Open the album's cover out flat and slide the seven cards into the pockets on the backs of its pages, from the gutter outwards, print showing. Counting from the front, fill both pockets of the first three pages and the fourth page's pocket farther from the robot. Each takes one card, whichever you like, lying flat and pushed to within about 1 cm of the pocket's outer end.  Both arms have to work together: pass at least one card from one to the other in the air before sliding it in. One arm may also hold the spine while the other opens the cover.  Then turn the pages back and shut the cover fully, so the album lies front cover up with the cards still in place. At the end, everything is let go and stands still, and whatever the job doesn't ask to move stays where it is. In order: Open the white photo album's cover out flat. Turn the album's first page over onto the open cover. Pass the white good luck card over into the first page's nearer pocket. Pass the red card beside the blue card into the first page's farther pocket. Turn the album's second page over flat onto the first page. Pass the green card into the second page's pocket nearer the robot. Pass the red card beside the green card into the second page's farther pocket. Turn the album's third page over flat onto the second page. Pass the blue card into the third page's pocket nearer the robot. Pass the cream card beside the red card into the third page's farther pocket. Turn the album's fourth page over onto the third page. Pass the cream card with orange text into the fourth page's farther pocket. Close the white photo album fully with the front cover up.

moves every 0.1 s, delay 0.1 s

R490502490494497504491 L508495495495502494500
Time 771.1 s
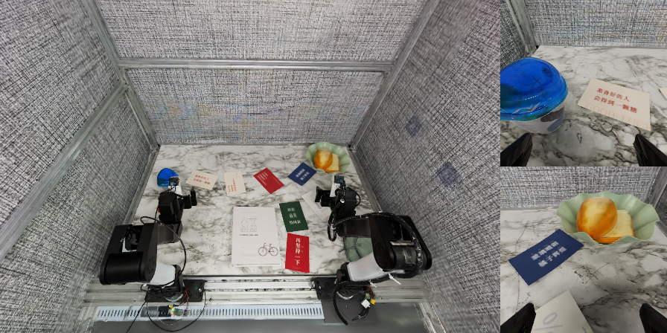C550 R588693385505538592600500494093 L423690380490533594599502510093

R479505480487494508491 L515489490491504488500
R470505471482492511485 L522482486488506484500
R465508467479490513489 L526478487486508481500
R464514465475490514485 L530487484482509479495
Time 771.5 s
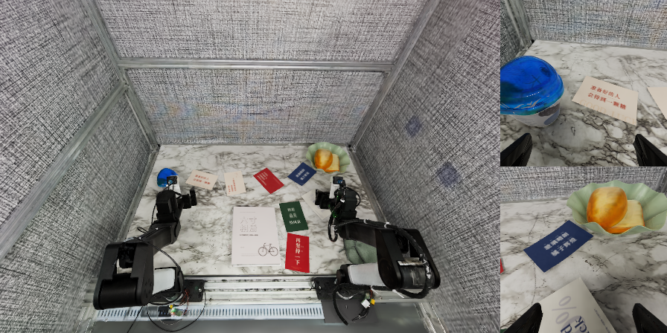C550 R582692378496548588600507500075 L427683377497539592599492507093

R464516465474491515490 L531495481478509478495
R464514464474491515485 L532497478477509477495
R464512462474491515489 L532493477478509477500
R464510462474491515485 L533488477480509477500
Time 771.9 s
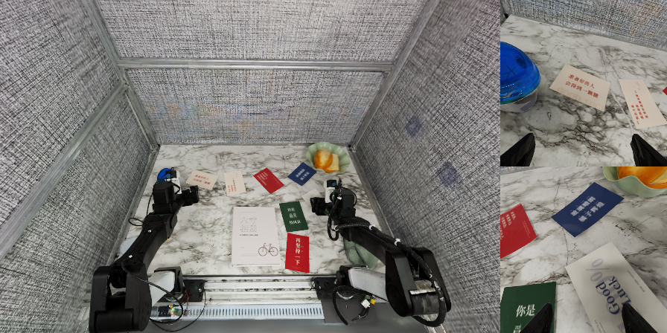C550 R573696369483564575598518506059 L433680374510552585597475503088

R463507462475490515490 L533485477481509477500
R463506462476490515485 L533483477481509477500
R463504461476490515489 L533481476482509477500
R463502462477491515485 L533480476482509477495
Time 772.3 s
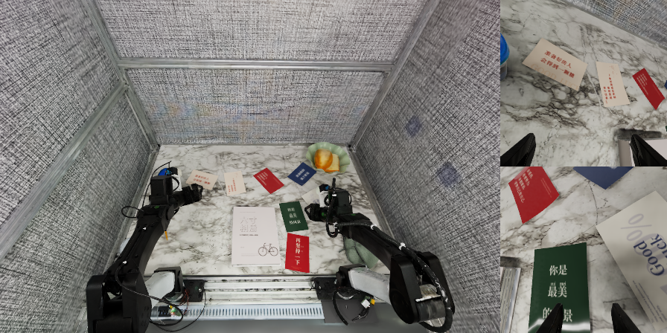C550 R562700357466578553593534509038 L442675368530562572589454503087

R463500463477491516490 L533481476482509477495
R463501463477491516485 L533480476481509477500
R463502462476491515490 L533480477481509477500
R462501462476490515485 L533479476481509477500
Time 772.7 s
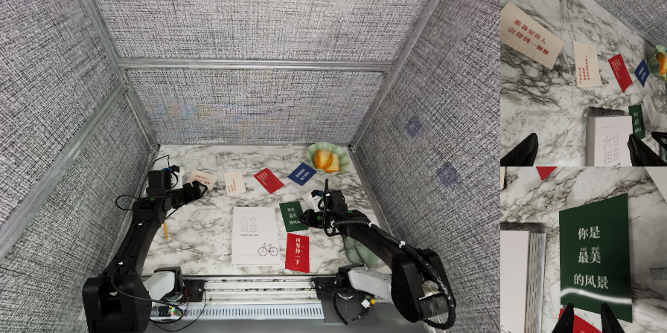C550 R553702348453581535588547509022 L449670363545565561580440505083

R463499464476490516490 L533478476482510477500
R473496475483494512495 L525483481487508483500
R475496478483494512491 L525482482487507483495
R475496481484494512491 L525481482487507483495
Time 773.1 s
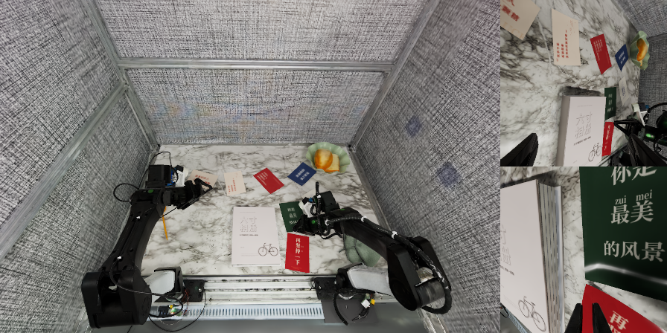C550 R545704339442580513581558505005 L456666359560564548568428510081

R478497484486494510500 L522480485489506484500
R479498488491496508500 L519481487491506486500
R480497492496498506500 L516484488492505488500
R481499496498499504500 L515485490493505489500
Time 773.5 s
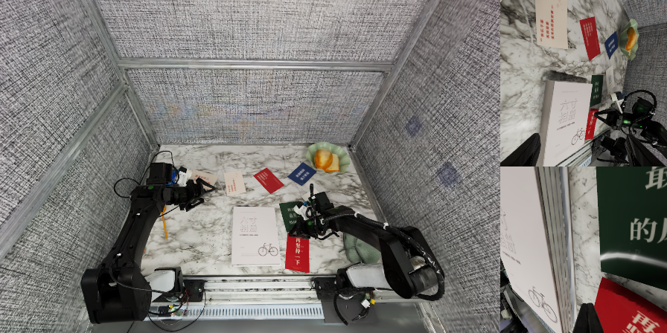C550 R539705334436577501577564501000 L460663355569560540560421515078

R484502496498499503500 L513485491494504491500
R488505496497500502500 L512486492495504492500
R490505496 L511486493496503492500
R490505497 L510487494496503492500
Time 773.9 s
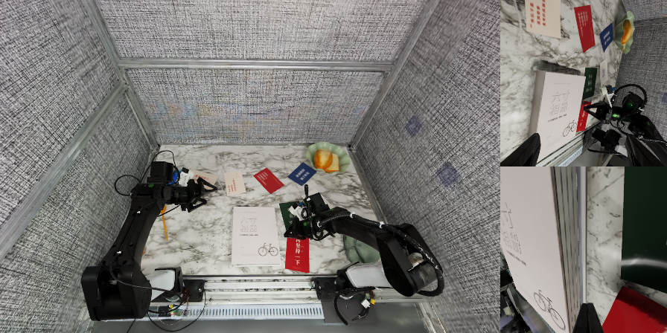C550 R535706334435576500576565501000 L463661353574558535555419518078

R490504497 L510487494496503493500
R492504497 L509487495497503494500
R495503498 L508488496498503495500
R498502499 L507489497499503495500
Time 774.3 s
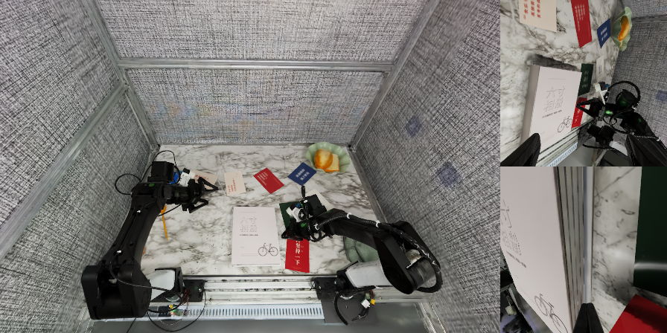C550 R532707333434575499575566501000 L464660352576556533552417520078

R499502499 L506490497499502496500
R499502498 L505490497499502496500
R500502498 L505490497499502497500
R500502498 L504492498500502497500
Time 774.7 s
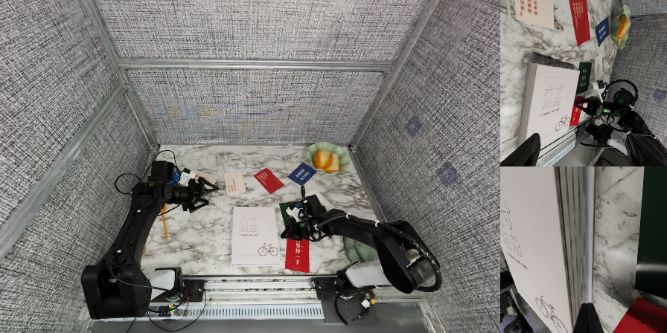C550 R532707333433575499575567501000 L465659352577555532551416520078

R500501498 L503495498
R500501498 L502499499
hold
hold
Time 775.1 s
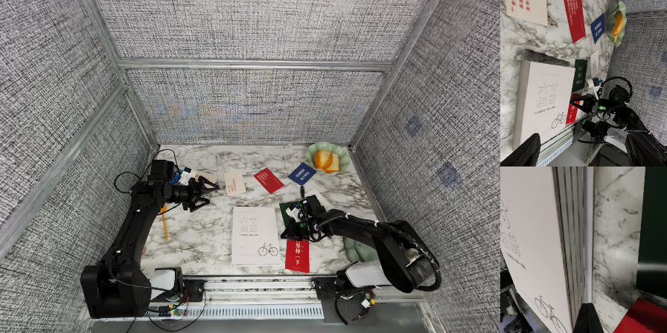C550 R532707333434575499575566500000 L466657352579553531549415520078

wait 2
R492499499
R484499499
R482498500
R486498505
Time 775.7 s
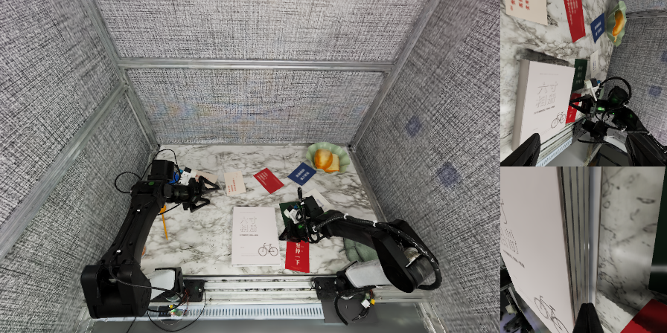C550 R529708330435576496576565501000 L466658352579553530549415520078

R492494509502503501500
R494492509503502502500
R495485509503501502500
R495478508503501502500
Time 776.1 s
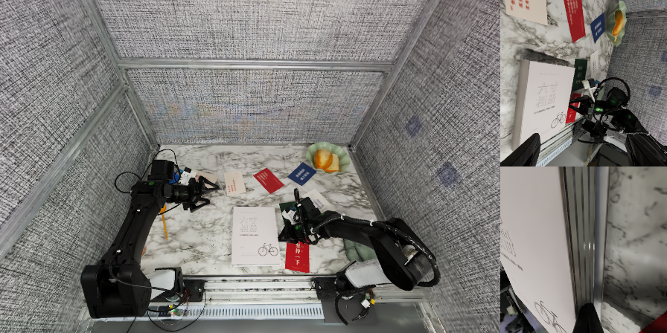C550 R528709330435576497576565499000 L466658352579553530549415520078

R491461508503501504500
R488446506503500507500
R480437505503500509500
R476436503502499509500
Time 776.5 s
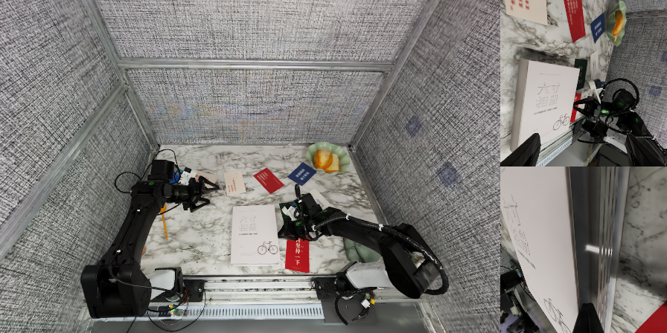C550 R526700332434575499575566499000 L466658352579553530549415520078

R469442499500499506500
R465447498499500504500
R460453498499501503500
R457459500
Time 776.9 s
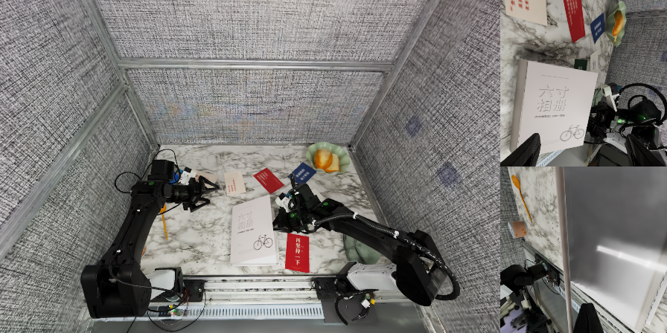C550 R516683332429570499570571503000 L466657352579553531549415519078

R471474503498503500500
R486485505498504500500
R498493506499504500500
R500494505
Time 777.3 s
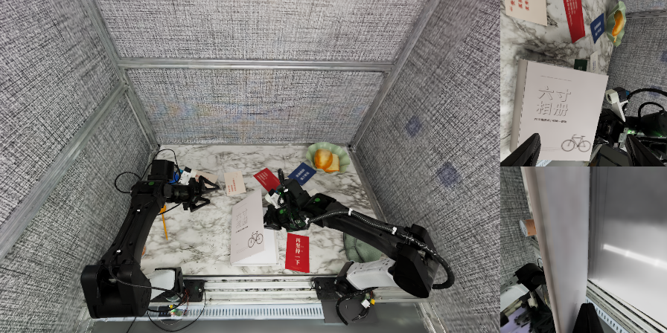C550 R507676331429570497570571502000 L466657352579553531549415519078

R499493506
R499493506
R498492505
R498493504
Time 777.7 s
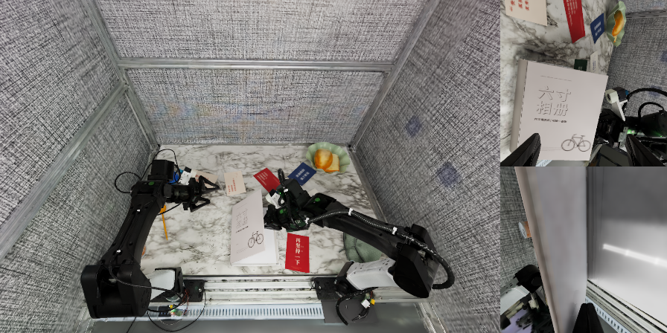C550 R507676331429571498571571500000 L466657352579553531549415519078

R499495502
R500498501
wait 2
R486496495 L503501500
R473492490501500502500 L505501500
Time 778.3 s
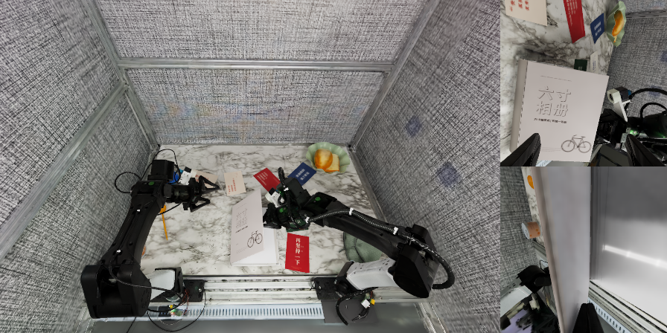C550 R507675332429570499570571500000 L466657352579553531549415519078

R471491490 L506501500
R465491489500500503500 L503501500
R462492491500502503500 L500502499
R466493493501502503500 L499502499
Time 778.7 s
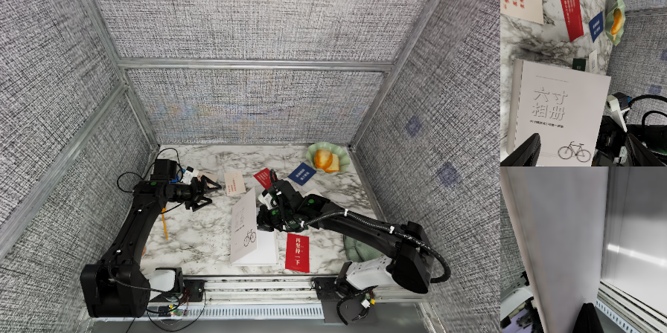C550 R499673328428570498570572501000 L468657352579553530549415519078

R463496492501501506500 L499502498
R460498493501502508500 L499502498
R464499495501502508500 L499502498
R460499494501501509500 L499502498
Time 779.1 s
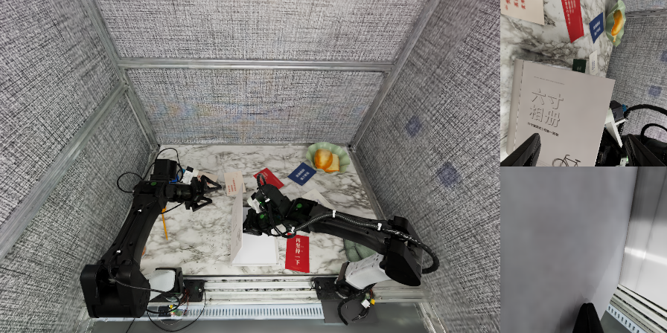C550 R488673324426568497568574500000 L468657352579553530549415519078

R457498495502502511500 L499501499
R461498496502501510500 L500501499
R473497497502501508500 L501505500498500507494
R485492501502501507500 L503509501495499514494
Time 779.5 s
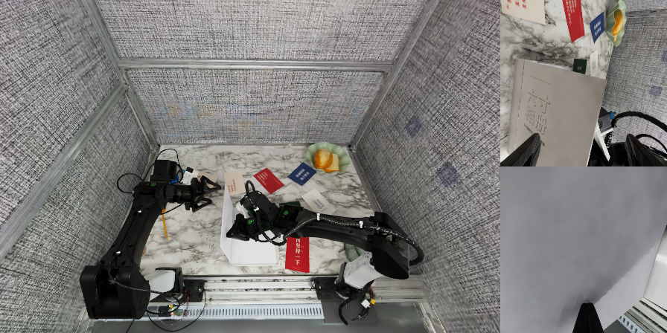C550 R478675322423564497564577500000 L467658352579554531550416519077

R505487502502501503500 L504511501494499518493
R522486501502501499500 L502509504493499519500
R534485500502500497500 L498510505493498518500
R543484499502499495500 L496512504492497518495
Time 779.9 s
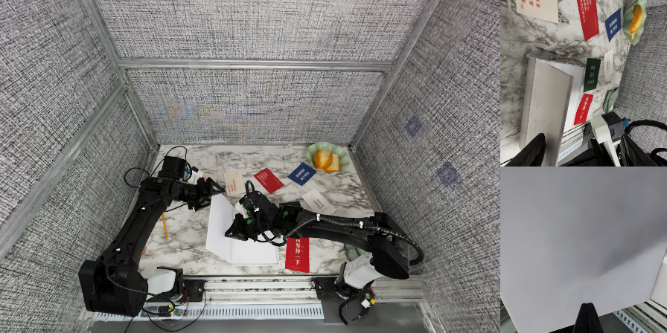C550 R479672322422562498562579499000 L470660352570566527563425521069

R548491497501499493500 L496512502492497517495
R548500494500498490500 L496511501492497516500
R539510493499497488500 L486515500494498512480
R531518493498496486500 L475520498496498508480
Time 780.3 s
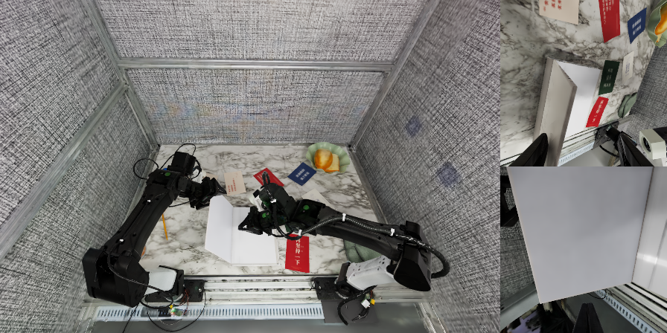C550 R491665324423564503564577500000 L470663352559577523573437526060

R524521494498496486500 L466525496499499500480
R520517497499496487500 L462530495501500494490
R514512499500497490500 L473521495503503492495
R513512500501498491500 L480515498507506488500
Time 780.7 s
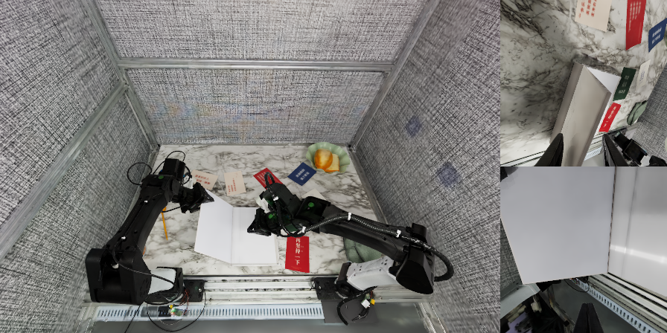C550 R498669323431573500573569499000 L458673351556580523572440534036

R514513501500498490500 L482515499510507485500
R513512502501498491500 L482518499509506484500
R513512503501498490500 L482522499509506483500
R514513502501498490500 L485524501510507482500
